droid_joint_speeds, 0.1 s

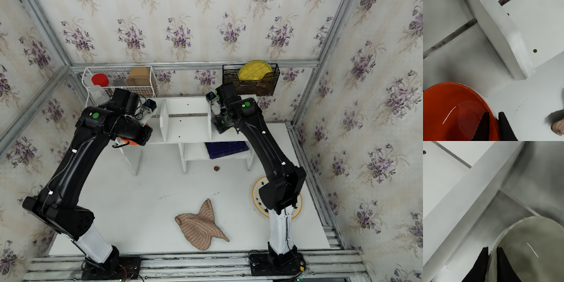R joints 24 115 131 -68 5 -15, 453 -111 300, 60 18 -78, 53 -82 22, 9. L joints -21 98 118 -76 -3 12, 373 169 326, 55 -15 -82, -48 -86 -17, 8. Camera -144 -63 876, 66 -1 -75, -2 -100 -1

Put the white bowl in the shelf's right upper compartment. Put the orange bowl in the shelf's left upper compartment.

[0.00, -0.22, -0.56, 0.38, 0.01, -0.01, 1.00, 0.13, 0.50, 0.56, -0.03, 0.08, 0.11, 1.00]
